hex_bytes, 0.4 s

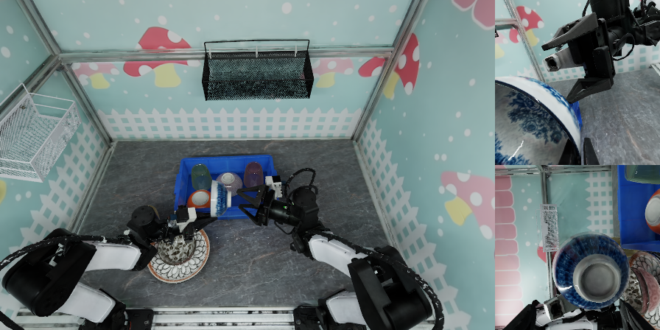R -14 657 408, -94 3 35, 2 100 -3, 75. L -103 695 371, 96 -1 27, 26 27 -93, 5. Camera 884, 0 77 64, 100 0 0

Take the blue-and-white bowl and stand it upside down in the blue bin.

7FC7FB8018167F87F4306800800800802811802FFF
